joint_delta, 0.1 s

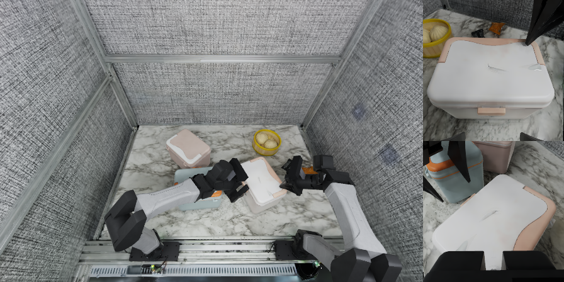R joints -10 61 53 -61 -46 -63, 217 -246 168, 37 66 -65, 88 -47 2, 0. L joints -54 87 59 -8 12 7, 221 -51 149, 30 -76 -58, -93 -37 2, 74. Camera -121 66 900, 63 -1 -77, -1 -100 0

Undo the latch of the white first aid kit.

R507510490500533508500 L505480500510508506499
